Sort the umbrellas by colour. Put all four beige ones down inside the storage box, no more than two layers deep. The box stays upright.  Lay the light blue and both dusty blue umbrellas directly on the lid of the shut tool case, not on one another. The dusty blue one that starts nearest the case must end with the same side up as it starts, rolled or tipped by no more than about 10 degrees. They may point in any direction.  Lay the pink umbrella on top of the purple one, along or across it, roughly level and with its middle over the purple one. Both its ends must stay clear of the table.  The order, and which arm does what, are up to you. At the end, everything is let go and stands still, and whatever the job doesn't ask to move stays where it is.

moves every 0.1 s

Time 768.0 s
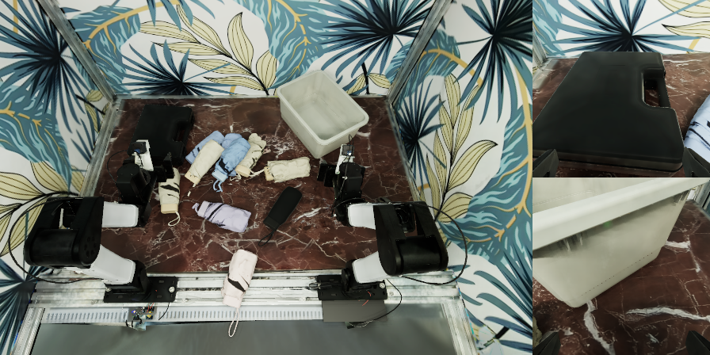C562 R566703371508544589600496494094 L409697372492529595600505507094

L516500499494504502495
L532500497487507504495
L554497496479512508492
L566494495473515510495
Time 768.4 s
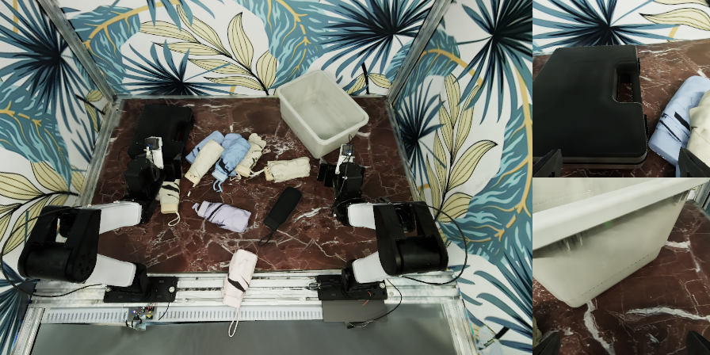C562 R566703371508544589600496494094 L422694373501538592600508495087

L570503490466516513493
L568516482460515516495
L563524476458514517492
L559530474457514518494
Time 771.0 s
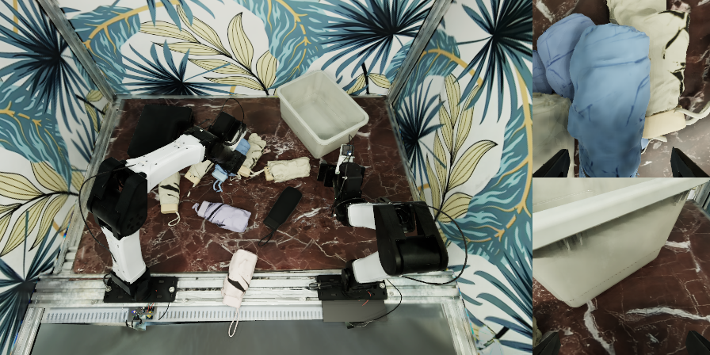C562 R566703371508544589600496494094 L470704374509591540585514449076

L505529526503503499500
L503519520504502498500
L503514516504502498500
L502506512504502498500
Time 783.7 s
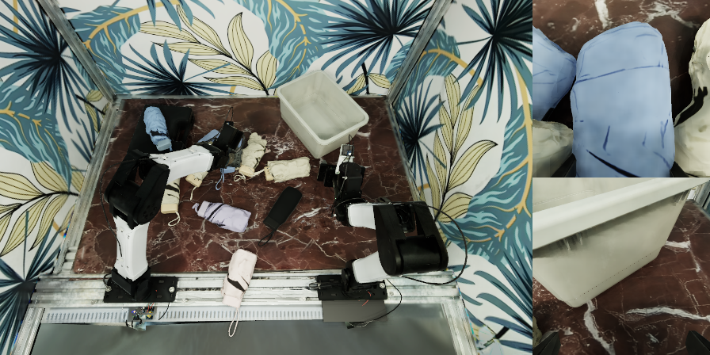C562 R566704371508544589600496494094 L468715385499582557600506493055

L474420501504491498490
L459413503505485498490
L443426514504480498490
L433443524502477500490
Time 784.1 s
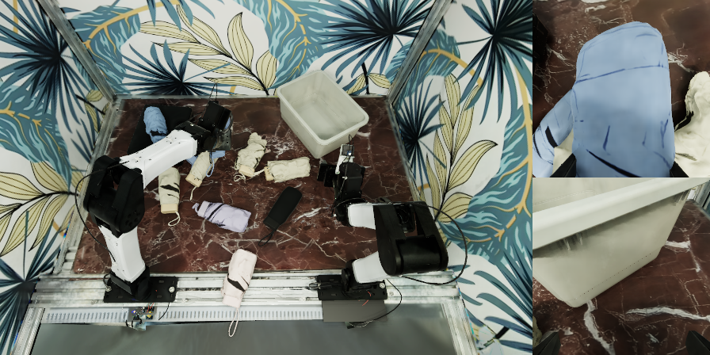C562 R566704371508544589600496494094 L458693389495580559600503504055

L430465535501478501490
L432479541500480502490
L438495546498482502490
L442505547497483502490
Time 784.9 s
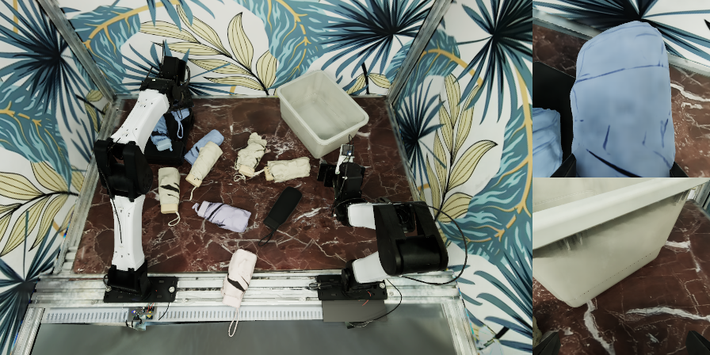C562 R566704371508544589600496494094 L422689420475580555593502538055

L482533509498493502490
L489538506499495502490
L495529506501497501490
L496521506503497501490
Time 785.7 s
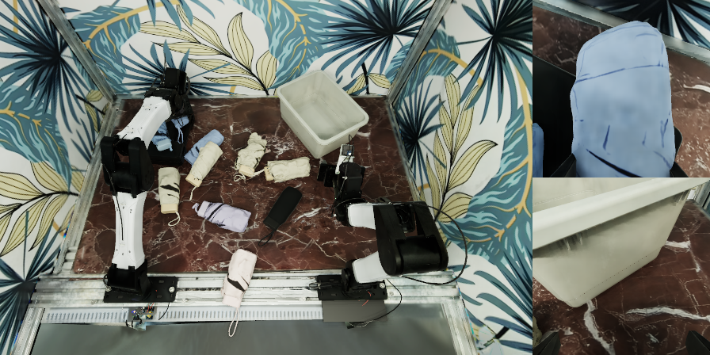C562 R566704371508544589600496494094 L419702422473581552591504540055

L497500501502497501519
L497500501502497501520
L497500500502498501517
L498503497
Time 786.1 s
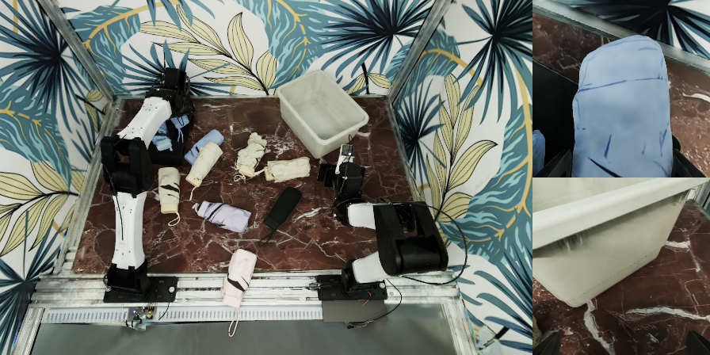C562 R566704371508544589600496494094 L418702423472579554591504542073

L499504495
L500498497
L500496498
L500496498
L500497498
L500497498
L501497498
L501496498
L501496498
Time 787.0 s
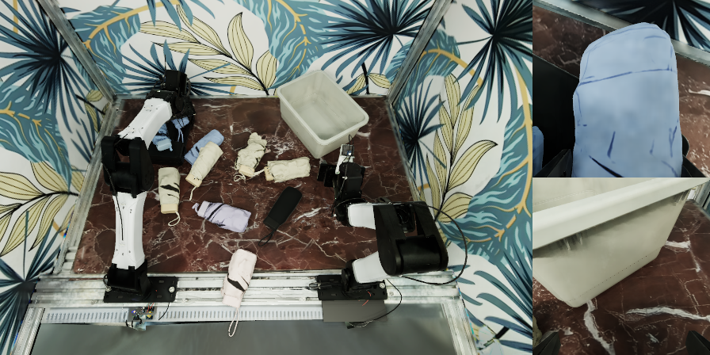C562 R566704371508544589600496494094 L418703423471580553590504543073

L500496499
L500497499
hold
hold
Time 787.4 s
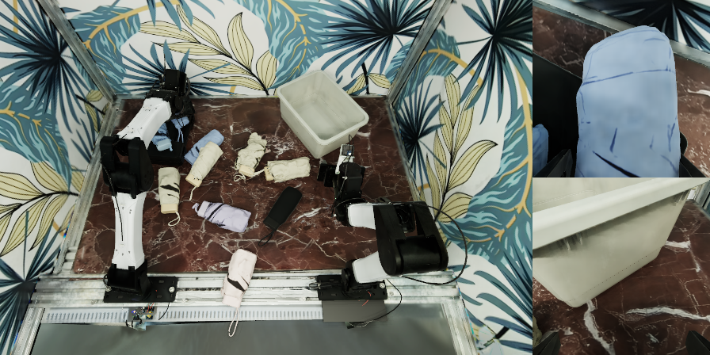C562 R566704371508544589600496494094 L418702422471580553590504543073

hold
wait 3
L501484500
L501466500
L506443488
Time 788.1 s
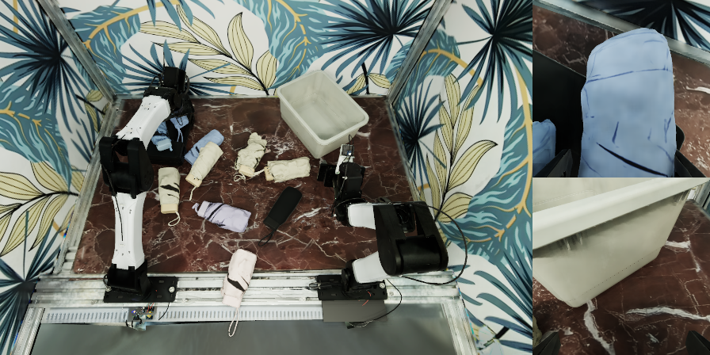C562 R566704371508544589600496494094 L418697422472580552590504542073

L510429476
L490439461498501500500
L469446457498503500500
L442468459497504500500
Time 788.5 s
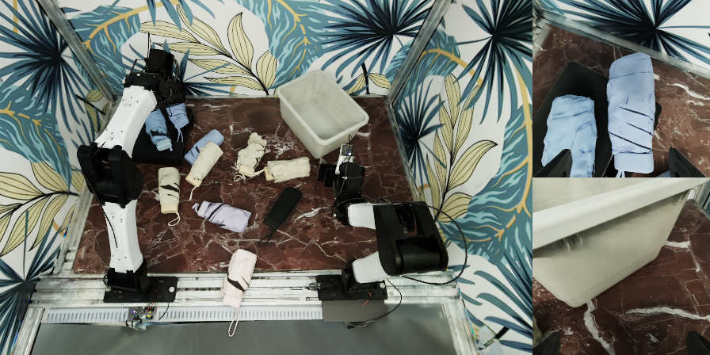C562 R566704371508544589600496494094 L415675411474579555591502541073

L423488464495504500500
L418502472496505500500
L426506478498508500500
L440504483499510500500
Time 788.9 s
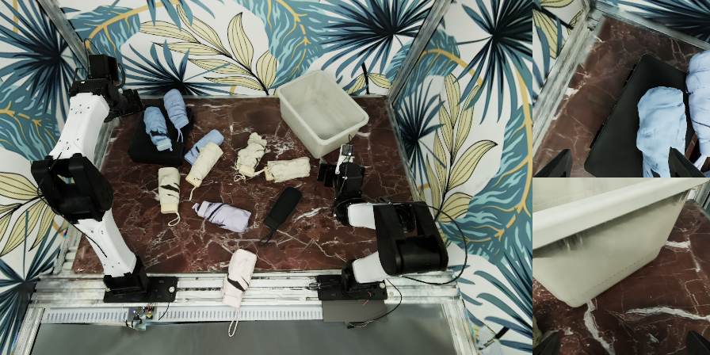C562 R566704371508544589600496494094 L386674397474583549591504542073

L448498488502511500500
L459495494503511500500
L468497495503510500500
L484498501503508501500
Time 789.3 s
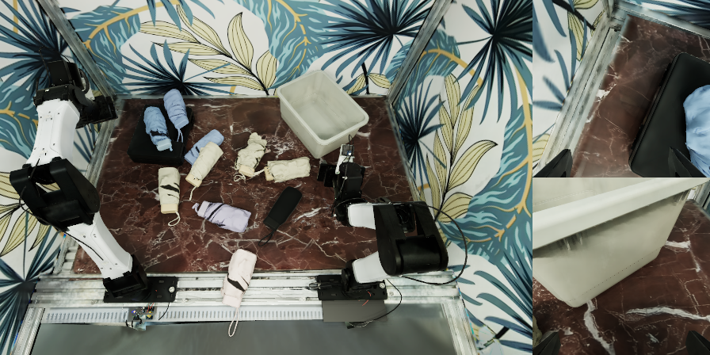C562 R566704371508544589600496494094 L371673392476584550592504538073

L496499505502507501500
L501498508503505501500
L502497509503504500500
L501497508503503500500
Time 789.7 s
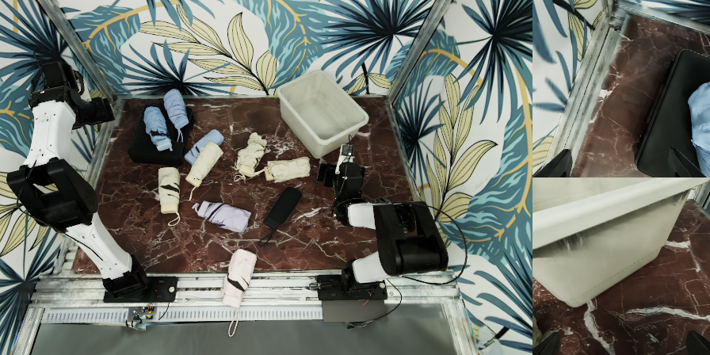C562 R566704371508544589600496494094 L370674391478584550594504535073

L501497508503502501500
L500498507
L499498506
L500500504
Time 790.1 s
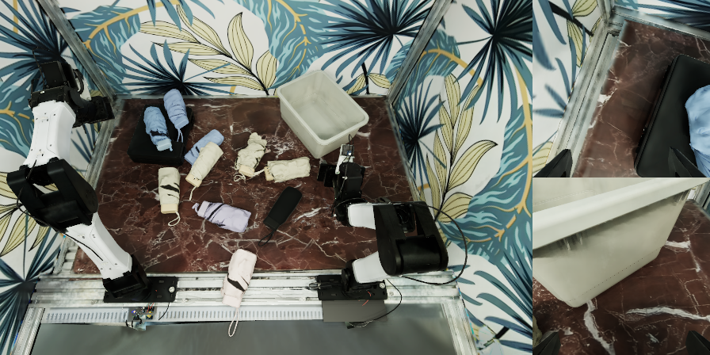C562 R566704371508544589600496494094 L370673393478582553594504534073

L500501502
L501501501
L501502501
L501502501
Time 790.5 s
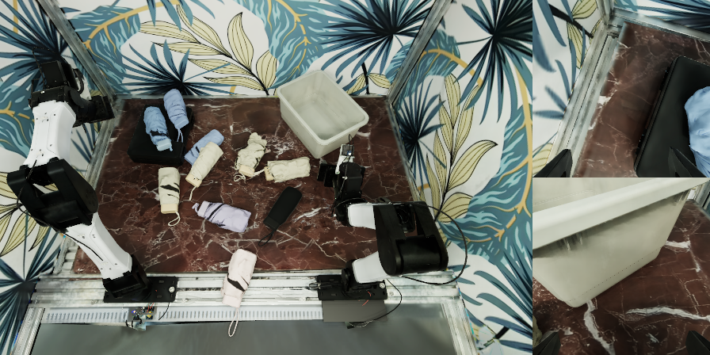C562 R566704371508544589600496494094 L370673393478582553594504534073

L500502500
hold
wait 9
R491500500498506502500
R481500499495512504500
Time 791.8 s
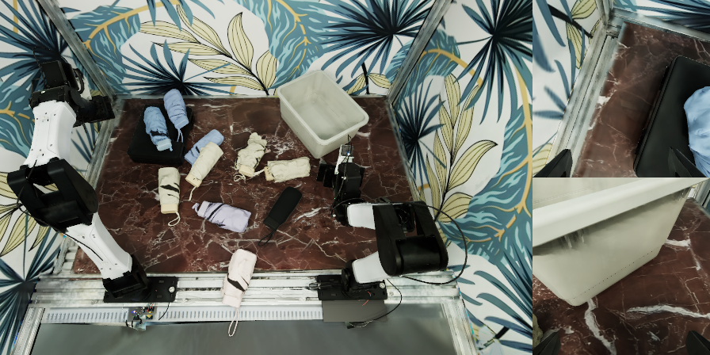C562 R564704371508546589600496493094 L370673393478582553594504534073

R468498499492521507495
R465496499490529509495
R467499496488537510495
R472508489484542510500
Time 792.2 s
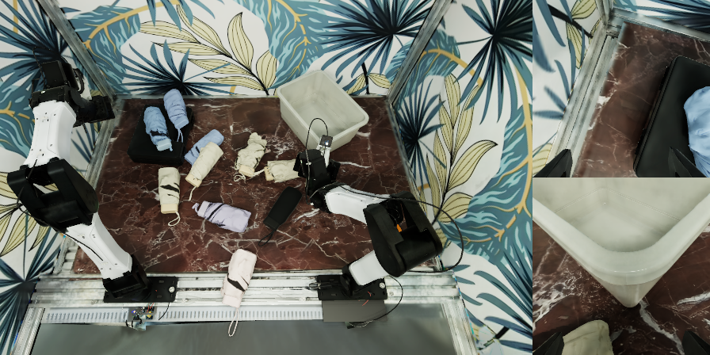C562 R545700374517553583597507475088 L370673393478582553594504534073

R477514483481544508500
R479514478480544507500
R479512475481544506500
R479510472480543505500
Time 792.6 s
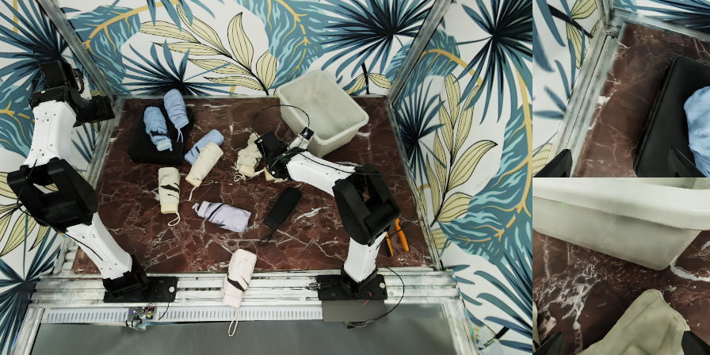C562 R528702375535570563580513441088 L370673393478582553594504534073

R481508470481541503500
R483506468480538502500
R488505466481533501500
R490504467482529500500
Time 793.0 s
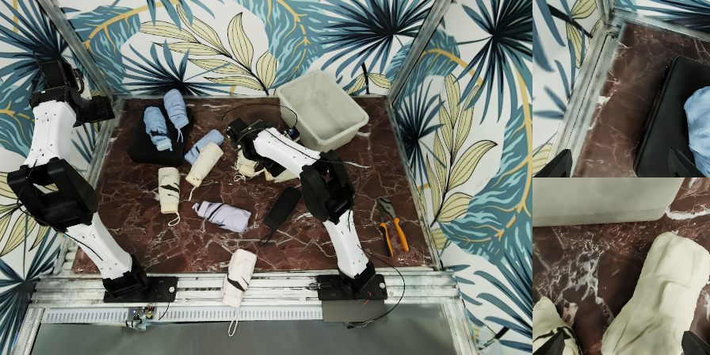C562 R514703373543581541555512417088 L370673393478582553594504534073

R497502468483523498500
R499502472485518497500
R506502474487512495500
R510501477490507493500
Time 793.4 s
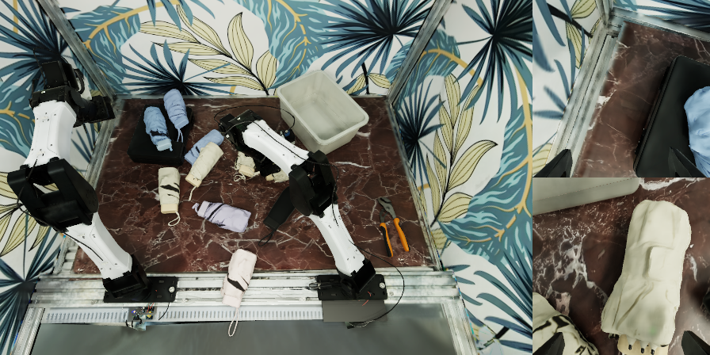C562 R510703370545585526540507409088 L370673393478582553594504534073

R512501480492504493500
R510501484493502493500
R509501487494501494500
R508501488494501494500
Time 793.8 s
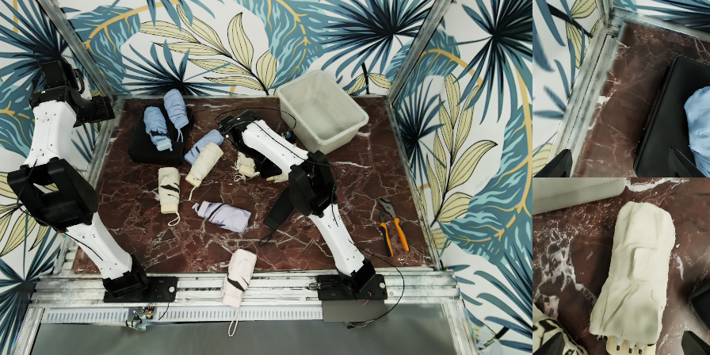C562 R511703368547585523538504407088 L370673393478582553594504534073

R507501490495500494500
R505501493496500495500
R504500496498500497500
R503498499
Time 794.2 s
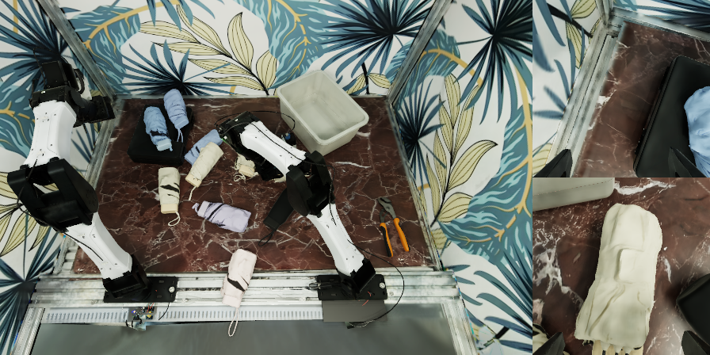C562 R512703365551584519537498407088 L370673393478582553594504534073

R502498501
R501498501
R501498501
R501498502
R501499501
R501498501
R501499501
R501499501
hold
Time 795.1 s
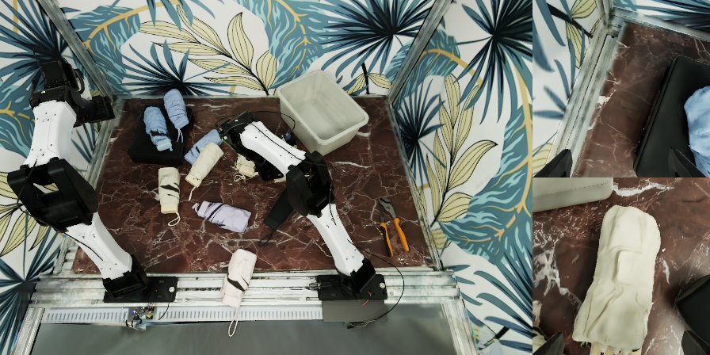C562 R513703365551584519537498407088 L370673393478582553594504534073

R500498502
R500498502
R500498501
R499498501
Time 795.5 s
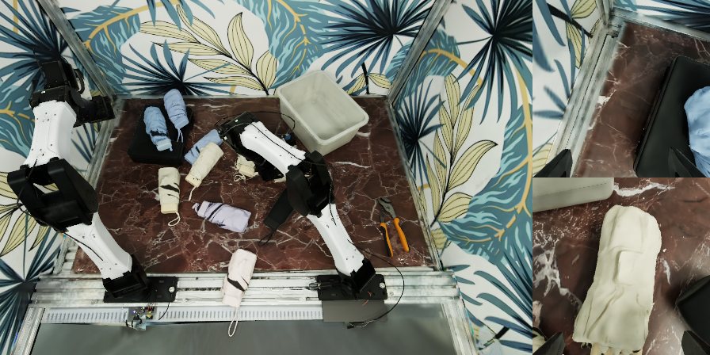C562 R513704365551584519537498407088 L370673393478582553594504534073

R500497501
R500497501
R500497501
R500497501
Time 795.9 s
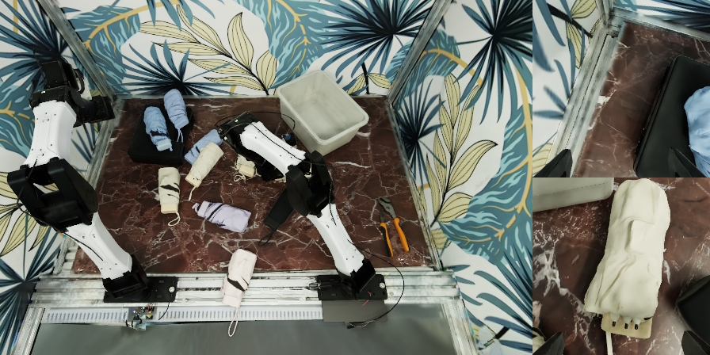C562 R513704365551584519537498407088 L370673393478582553594504534073

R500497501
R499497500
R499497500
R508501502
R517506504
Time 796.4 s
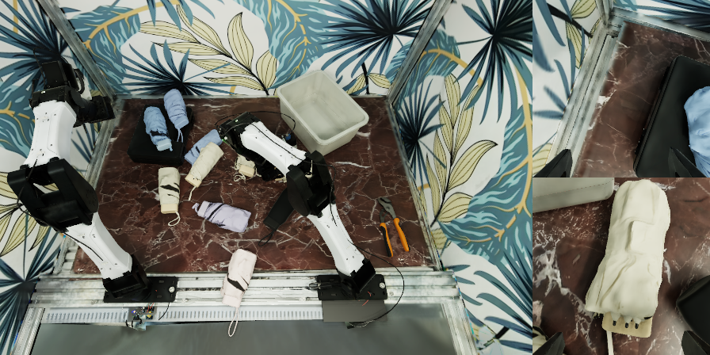C562 R513704365551584520538499407088 L370673393478582553594504534073

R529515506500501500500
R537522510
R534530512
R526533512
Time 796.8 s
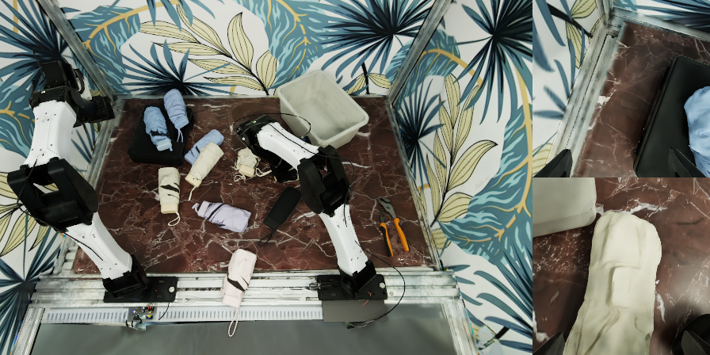C562 R526709366553583516534497406088 L370673393478582553594504534073

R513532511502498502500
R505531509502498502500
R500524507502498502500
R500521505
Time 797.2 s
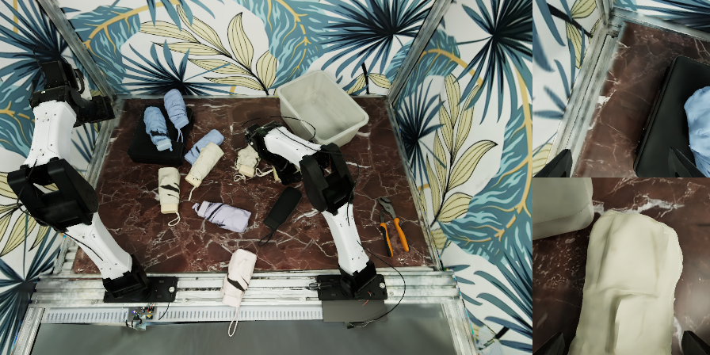C562 R529716368551584518535499406088 L370673393478582553594504534073

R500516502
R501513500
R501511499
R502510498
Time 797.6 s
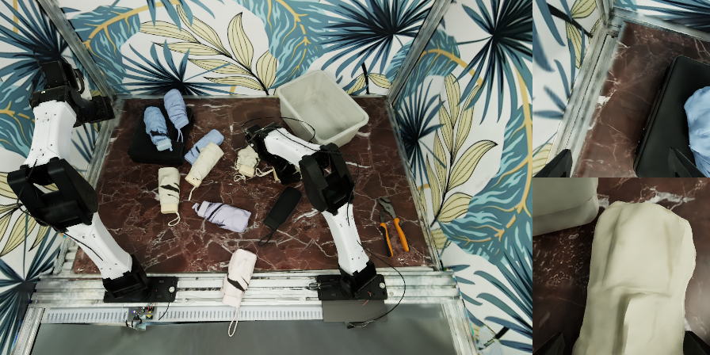C562 R528717369550584520535501406088 L370673393478582553594504534073

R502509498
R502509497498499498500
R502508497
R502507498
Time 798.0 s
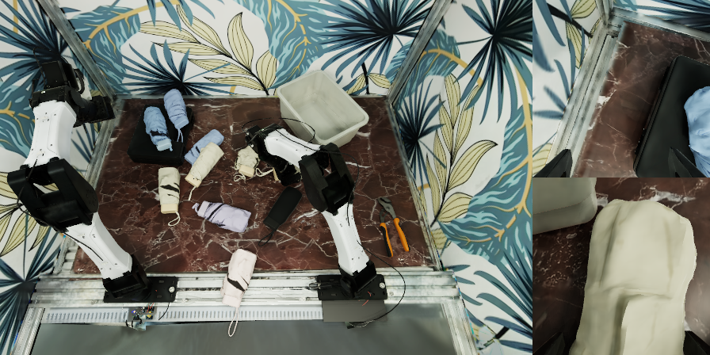C562 R529718369550584520536501407088 L370673393478582553594504534073

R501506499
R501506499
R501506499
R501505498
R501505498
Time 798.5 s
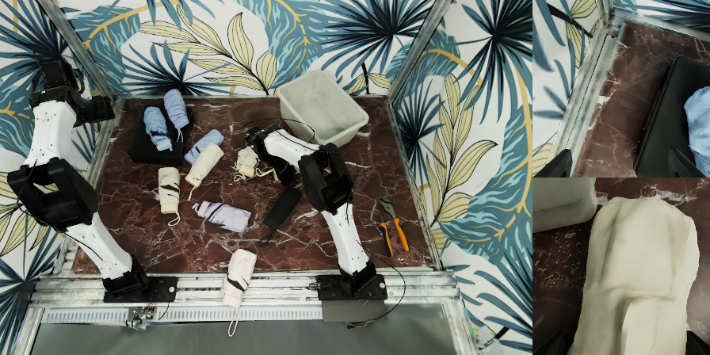C562 R529719369551584519536500407088 L370673393478582553594504534073

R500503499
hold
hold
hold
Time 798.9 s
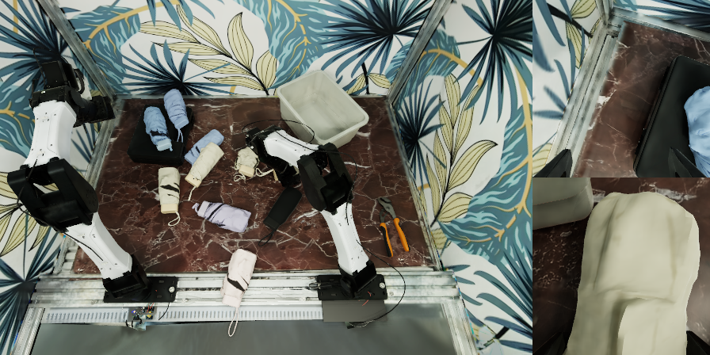C562 R529720368551584519536499407088 L370673393478582553594504534073

hold
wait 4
R500499501500500500460
R500499501500500500460
R500499501500500500460
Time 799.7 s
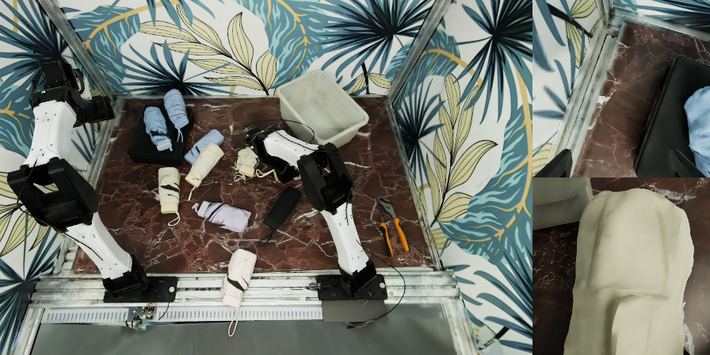C562 R529720368551584519536499407054 L370673393478582553594504534073

R499499500500500501460
R499499501500500501460
R499499500500500501460
R499499500500500501460
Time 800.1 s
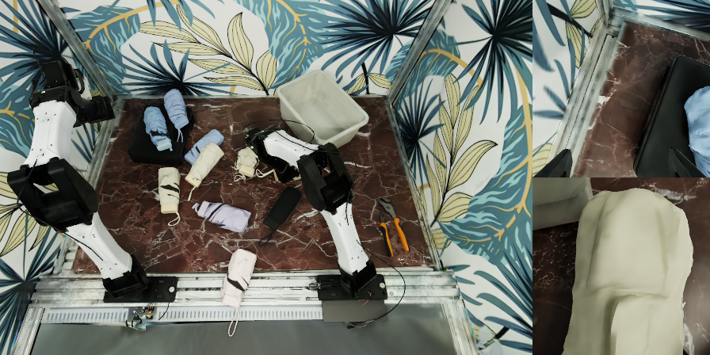C562 R529720368551584519536499407053 L370673393478582553594504534073

R492486493
R485472485
R483452480502499501490
R482436476504499502490
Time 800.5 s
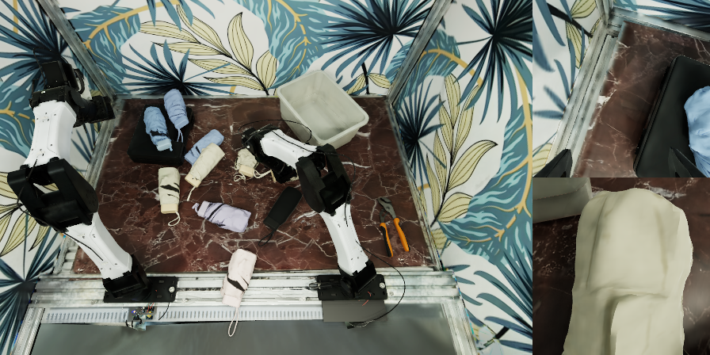C562 R526716366552584518537497407053 L370673393478582553594504534073

R491415476508498504490
R501398481511498506490
R510391486514497507490
R514392489514497507490
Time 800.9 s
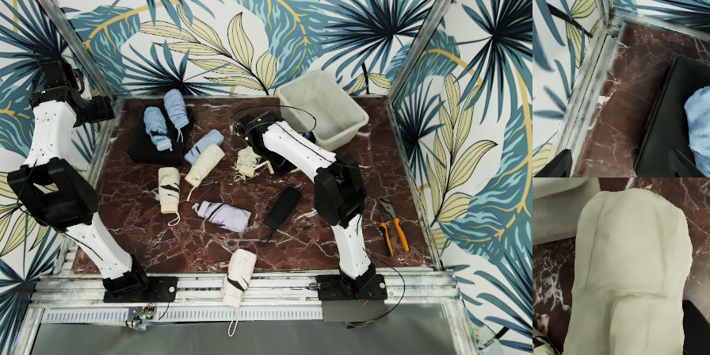C562 R523690362544585528539510409053 L370673393478582553594504534073

R522404505515494505490
R529414521516493504490
R537437544516492503490
R544453562516493503490
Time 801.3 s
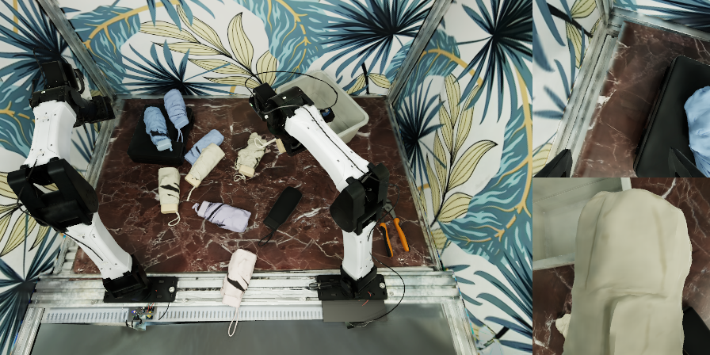C562 R530669370536584540542524413053 L370673393478582553594504534073

R543470574516492503490
R533478582516491504490
R523489587516489506490
R518498590517488507490
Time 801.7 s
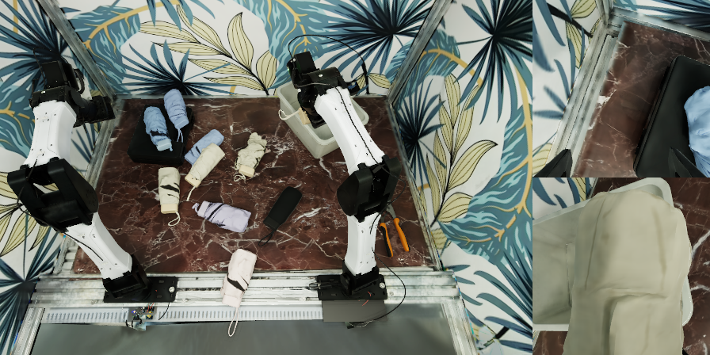C562 R546666393533580550543534417053 L370673393478582553594504534073

R513505582517488507490
R509502577519488508490
R500499566520489508490
R494497558519491508490
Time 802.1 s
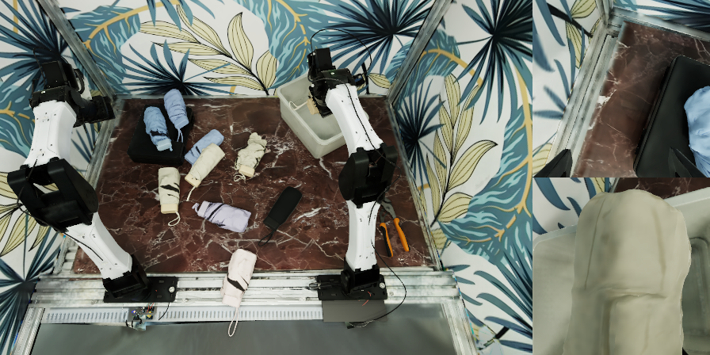C562 R553676411525579556547541421053 L370673393478582553594504534073

R487507550516491509490
R482521545511491511490
R479536542508491512490
R478546540506491512490
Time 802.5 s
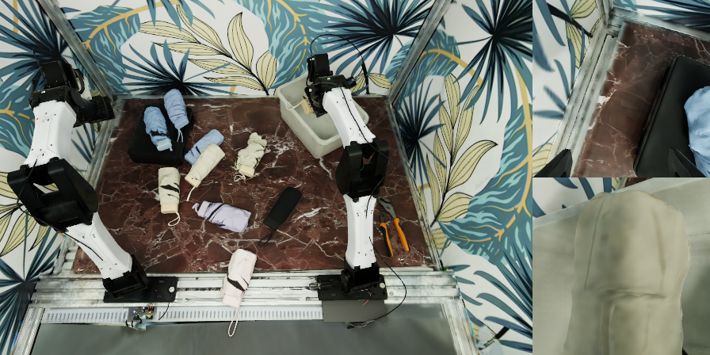C562 R549689420515580558548545425053 L370673393478582553594504534073

R480549539507493510490
R480548539509495507490
R481539537510496506490
R482530535511497505490
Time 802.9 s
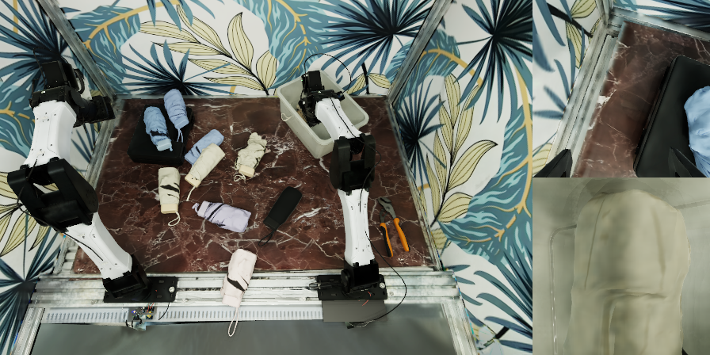C562 R546711426510583555549544424053 L370673393478582553594504534073

R485514532512498504490
R486500531514499504490
R487496524511498504490
R488496517509498504490
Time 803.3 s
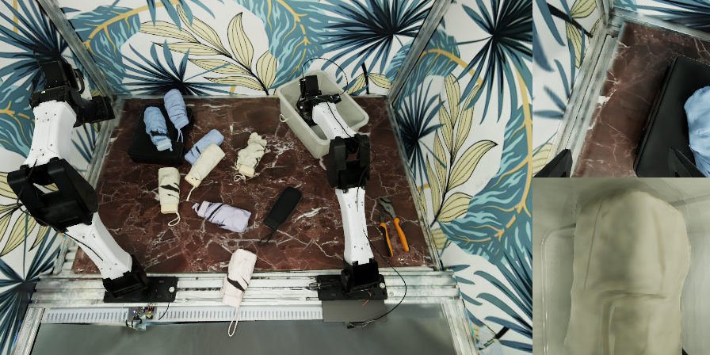C562 R545715431511580559548548427053 L370673393478582553594504534073

R489495514507498504490
R489494513507498504490
R489494512507498504533
R489494512507498504533
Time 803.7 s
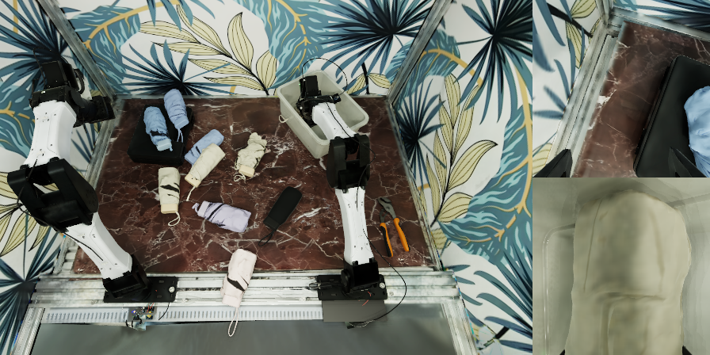C562 R545715432510579560548549428070 L370673393478582553594504534073

R490494511506498504527
R492497507504499502500
R495500503
R498501501
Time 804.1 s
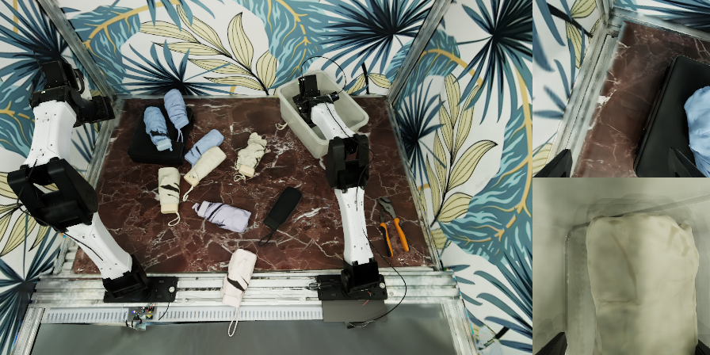C562 R543714434507577564548554431084 L370673393478582553594504534073

hold
hold
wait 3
R502485497
R503470494500502498500
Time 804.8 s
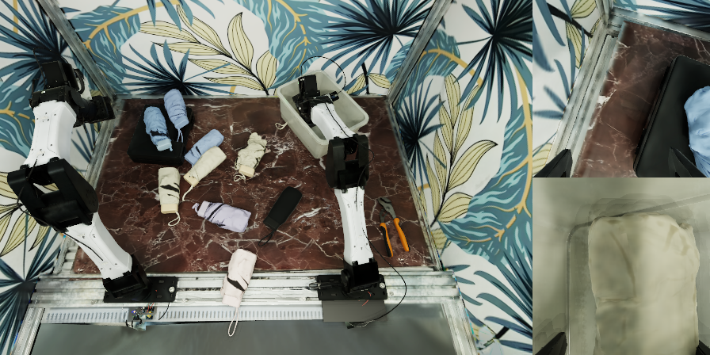C562 R542714434507577564548554431084 L370673393478582553594504534073

R509447485501503496500
R514423477503504495500
R521403470506505494500
R526392466507506493500
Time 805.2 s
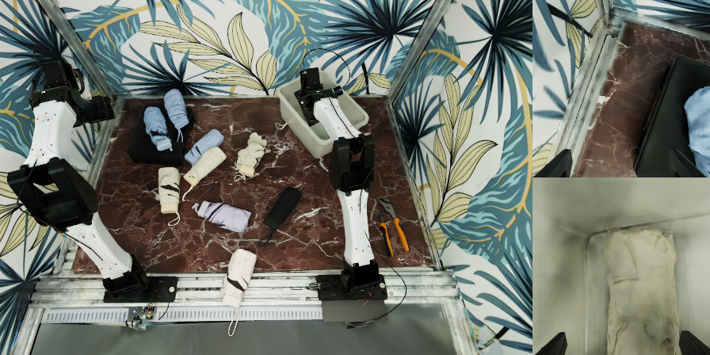C562 R544699429510576564548553430084 L370673393478582553594504534073

R522402464506506492500
R516422461503505492500
R498445452496499490500
R481458444490493488500
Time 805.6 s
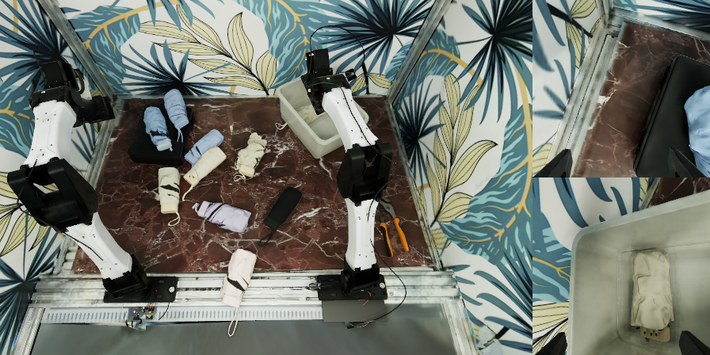C562 R545676421515571568550554432084 L370673393478582553594504534073

R466467435488489487500
R459471430488487486500
R459473426490488487495
R462477425490490487495
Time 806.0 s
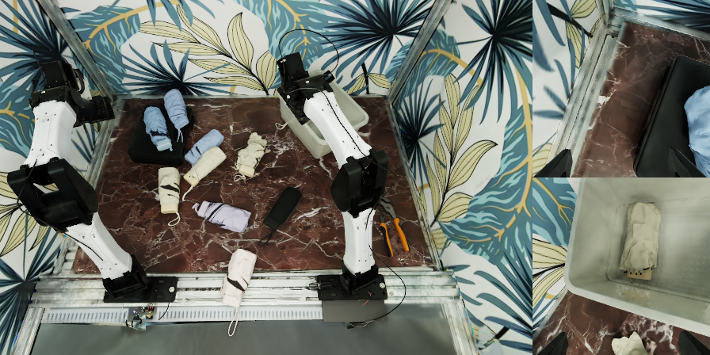C562 R527671402511577563565542437081 L370673393478582553594504534073

R464486427490491487500
R466492429490491487500
R465506436489490486500
R465515443489489485500
